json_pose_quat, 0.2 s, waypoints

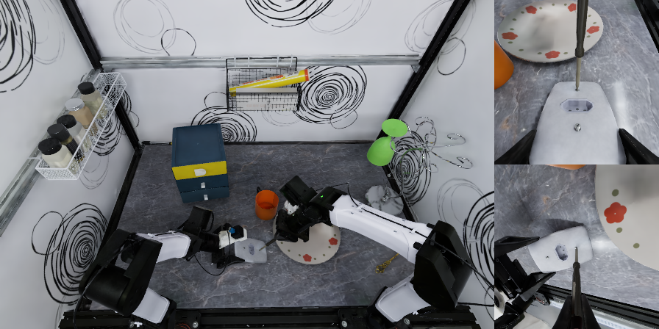R 219 -34 134, 0 43 -90, -24 -88 -42, 9. L 214 90 54, 6 -82 -58, -100 -8 1, 81. Camera -119 74 886, 64 -1 -77, -1 -100 1
{"right": {"position": [0.219, -0.034, 0.134], "rotation": [0.220, -0.968, 0.116, 0.028], "gripper": 0.009}, "left": {"position": [0.214, 0.090, 0.054], "rotation": [0.315, 0.653, -0.601, 0.336], "gripper": 0.081}}

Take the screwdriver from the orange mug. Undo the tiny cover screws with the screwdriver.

{"right": {"position": [0.217, -0.035, 0.132], "rotation": [0.227, -0.971, -0.069, -0.020], "gripper": 0.000}, "left": {"gripper": 0.074}}
